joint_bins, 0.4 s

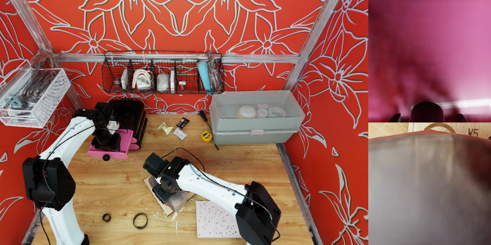R joints 57 103 84 -58 3 10, 223 8 125, 17 15 -97, 71 -71 1, 65. L joints -5 113 103 -74 0 0, 400 269 149, 12 -1 -99, -9 -100 0, 48. Camera -74 -65 877, 66 2 -75, 2 -100 -1

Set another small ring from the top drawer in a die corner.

128 128 128 128 128 128 67 128 128 127 128 128 129 132
